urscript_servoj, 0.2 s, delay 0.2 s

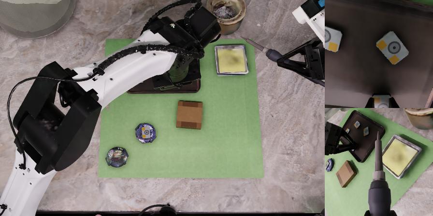R joints -11 106 72 -56 -52 -44, 350 -240 124, 17 76 -62, 61 -58 -55, 18. L joints -43 133 105 -56 -4 -56, 350 -15 25, 15 -2 -99, 21 -98 5, 17. Camera 0 5 859, 32 1 -95, 0 -100 -1
servoj([-0.1894, 1.8417, 1.2611, -0.9762, -0.8994, -0.7644]) # right
rq_move(206) # right
servoj([-0.7513, 2.3177, 1.8386, -0.9760, -0.0784, -0.9768]) # left
rq_move(209) # left

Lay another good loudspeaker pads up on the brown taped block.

rq_move(255) # right
servoj([-0.6726, 2.0486, 1.6111, -0.7494, 0.1932, -0.9238]) # left
rq_move(228) # left
